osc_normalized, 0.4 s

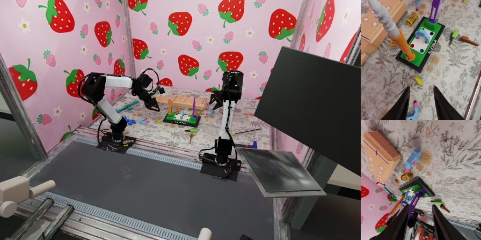R 357 -179 124, 2 52 -86, -63 -66 -42, 45. L 231 149 119, 30 -52 -80, -86 -51 1, 45. Camera -871 -350 872, 78 25 -58, 30 -95 0

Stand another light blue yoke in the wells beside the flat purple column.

[0.191, -0.040, -0.075, -0.048, 0.292, -0.294, 0.06, 0.002, 0.000, -0.001, 0.003, 0.000, -0.004, 0.06]
